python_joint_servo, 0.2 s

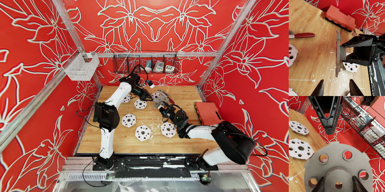R joints 36 92 28 60 6 -43, 360 -72 188, 87 49 -5, 38 -62 69, 42. L joints -20 124 120 -69 54 40, 393 18 227, -10 -82 -56, -91 -16 39, 36. Camera -60 64 791, 64 1 -76, 0 -100 -1
right.servo_j([0.620, 1.599, 0.482, 1.044, 0.107, -0.745])
right.gripper.move(0.042)
left.servo_j([-0.353, 2.165, 2.099, -1.200, 0.937, 0.703])
left.gripper.move(0.036)

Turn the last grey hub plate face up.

right.gripper.move(0.000)
left.servo_j([-0.388, 2.145, 2.036, -1.085, 0.922, 0.652])
